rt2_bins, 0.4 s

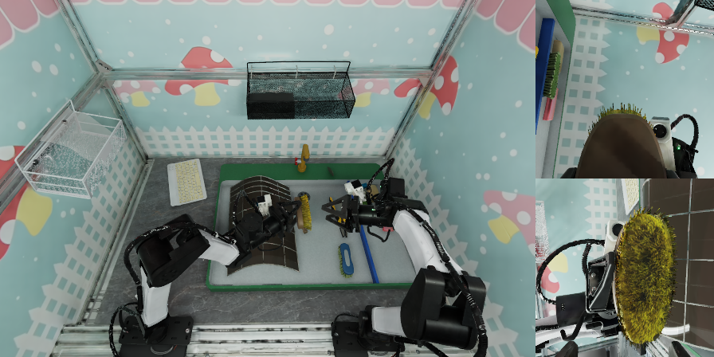R 283 -188 233, 26 90 -35, -2 -36 -93, 57. L 324 -103 185, 60 -80 3, 5 8 100, 49. Camera -126 -7 878, 64 0 -77, 2 -100 2

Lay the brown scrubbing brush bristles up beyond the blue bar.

0 124 134 130 136 128 127 98 131 130 127 118 130 129 151
